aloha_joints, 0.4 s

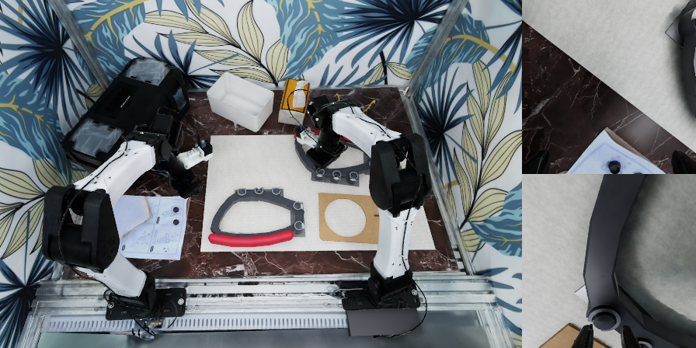R joints 17 118 92 -64 0 -23, 376 -194 62, -1 0 -100, 64 -77 0, 23. L joints -13 94 67 -51 10 40, 321 203 97, 15 -22 -96, -81 -59 1, 92. Camera -114 6 887, 49 -1 -87, -4 -100 -1
[-0.229, 1.640, 1.168, -0.883, 0.182, 0.704, 1.00, 0.292, 2.054, 1.605, -1.111, 0.008, -0.399, 0.25]

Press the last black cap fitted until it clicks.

[-0.229, 1.640, 1.168, -0.883, 0.182, 0.704, 1.00, 0.290, 2.053, 1.600, -1.112, 0.008, -0.400, 0.22]
